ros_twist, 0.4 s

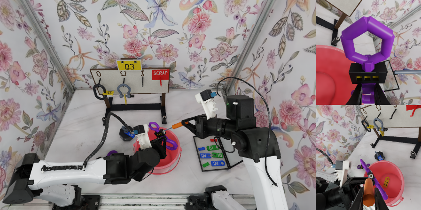R 194 -160 398, 47 75 -47, 54 -67 -52, 17. L 191 -77 274, 82 -48 -32, -14 -69 71, 20. Camera -130 -55 880, 64 0 -77, 0 -100 1

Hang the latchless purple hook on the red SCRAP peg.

right_twist: {linear: {x: 0.003, y: -0.008, z: -0.009}, angular: {x: 0.04, y: -0.03, z: 0.00}}
right_gripper: {position: 0.000}
left_twist: {linear: {x: 0.000, y: 0.003, z: 0.003}, angular: {x: -0.01, y: -0.01, z: 0.01}}
left_gripper: {position: 0.000}
